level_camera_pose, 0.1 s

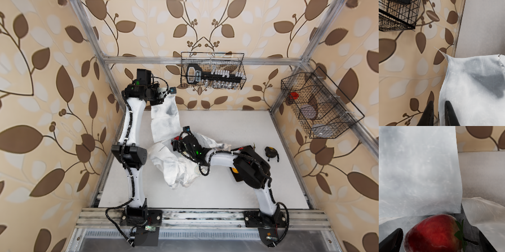R -57 788 522, -50 42 76, 86 30 41, 90. L -143 559 653, 33 66 67, 16 66 -73, 12. Camera 890, 0 78 62, 100 0 0
R486697380450542576586530541090 L464640413533566567516566427012

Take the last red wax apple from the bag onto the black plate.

R485696378448541574585517550090 L460641415524569569514567428000
